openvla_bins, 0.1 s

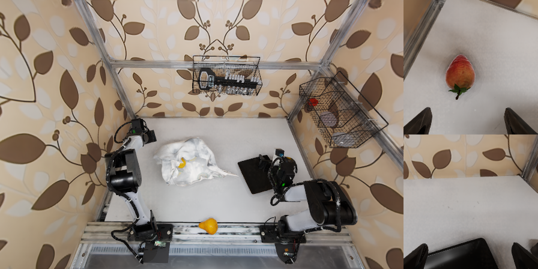R 373 123 923, 0 -59 81, 100 4 3, 93. L -334 24 1004, -14 2 99, 95 -28 14, 79. Camera 890, 0 -62 -78

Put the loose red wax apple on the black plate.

128 128 128 128 128 128 255 127 128 130 127 128 128 212
